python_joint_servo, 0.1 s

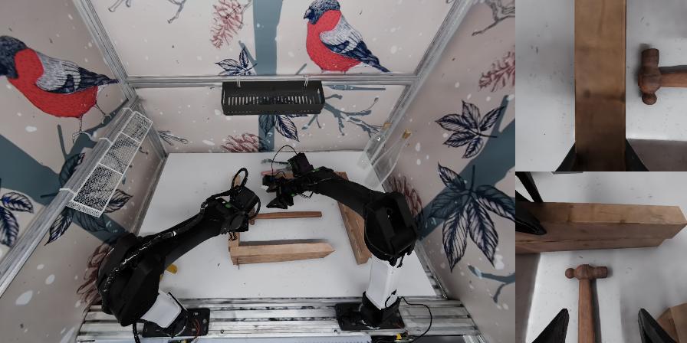R joints 25 114 86 -34 -38 -53, 380 -9 118, 8 73 -68, 100 -5 5, 65. L joints -39 92 63 -46 -17 -37, 292 129 91, 38 8 -92, 1 -100 -8, 34. Camera -51 48 798, 64 -1 -77, -3 -100 -1
right.servo_j([0.439, 1.982, 1.504, -0.589, -0.664, -0.923])
right.gripper.move(0.065)
left.servo_j([-0.672, 1.605, 1.108, -0.798, -0.296, -0.642])
left.gripper.move(0.034)

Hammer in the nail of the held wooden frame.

right.servo_j([0.461, 2.033, 1.514, -0.668, -0.662, -0.969])
right.gripper.move(0.066)
left.servo_j([-0.669, 1.606, 1.093, -0.781, -0.296, -0.639])
left.gripper.move(0.000)
